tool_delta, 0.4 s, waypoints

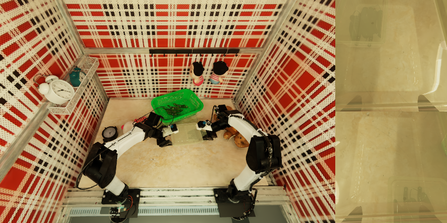R 203 738 429, -71 71 -3, -12 -7 99, 66. L 24 744 398, 71 70 8, 12 -1 -99, 66. Camera 880, 0 77 64, 100 -1 0

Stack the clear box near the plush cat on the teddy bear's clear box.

R446525465501502510499 L538453553493499505499
